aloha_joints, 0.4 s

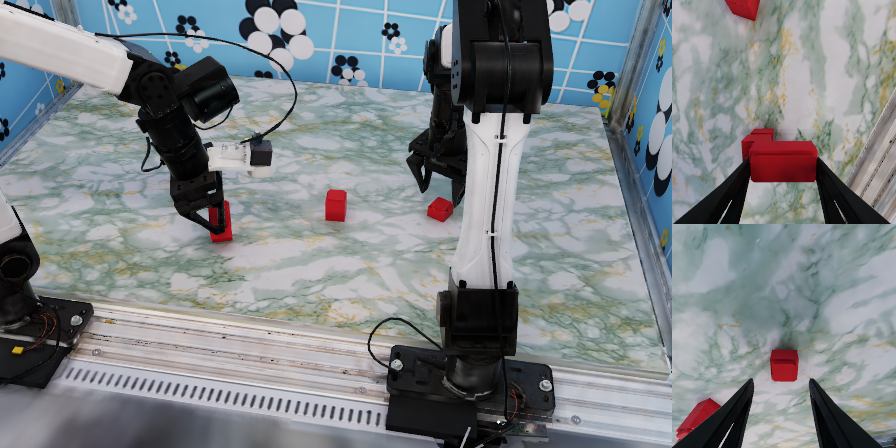R joints 9 109 76 -56 0 36, 344 -248 48, 2 0 -100, -46 -89 -1, 56. L joints -44 85 52 -41 7 24, 200 80 72, 10 -26 -96, -94 -35 -1, 62. Camera -537 -229 687, 76 13 -63, 17 -98 0
[-0.776, 1.485, 0.907, -0.721, 0.115, 0.421, 0.68, 0.160, 1.901, 1.319, -0.969, -0.004, 0.627, 0.61]

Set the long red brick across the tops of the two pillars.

[-0.776, 1.486, 0.907, -0.720, 0.115, 0.421, 0.23, 0.153, 1.947, 1.288, -0.915, -0.010, 0.620, 0.51]
